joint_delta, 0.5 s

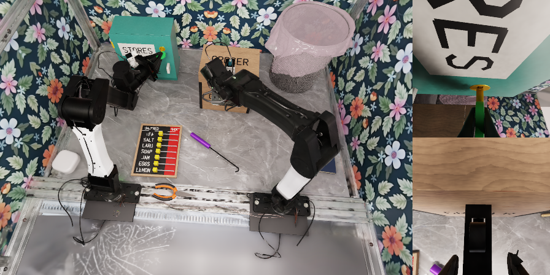R joints 44 93 82 -53 24 41, 329 -87 185, 56 -3 -82, -3 -100 1, 49. L joints -5 112 50 68 28 -99, 501 181 195, 83 -55 7, 0 12 99, 8. Camera -197 -49 878, 46 3 -89, 7 -100 0

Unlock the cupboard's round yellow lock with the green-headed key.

R500500500499500500499 L502499505500506497551
